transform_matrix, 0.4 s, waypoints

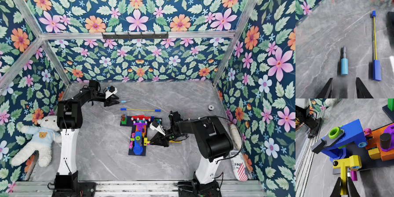R 226 -80 56, -19 88 -43, 86 -6 -50, 10. L 543 154 32, 17 -85 -50, -98 -18 -2, 37. Camera -119 -67 883, 62 1 -78, 0 -100 -1
right matrix: 0.467 0.864 -0.189 0.226 0.463 -0.057 0.885 -0.080 0.753 -0.501 -0.426 0.056; gripper: 0.010
left matrix: 0.074 -0.983 0.167 0.543 -0.491 -0.182 -0.852 0.154 0.868 -0.019 -0.497 0.032; gripper: 0.037

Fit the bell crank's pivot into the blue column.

right gripper: 0.000
left matrix: 0.084 -0.982 0.171 0.547 -0.488 -0.190 -0.852 0.137 0.869 -0.011 -0.495 0.020; gripper: 0.036
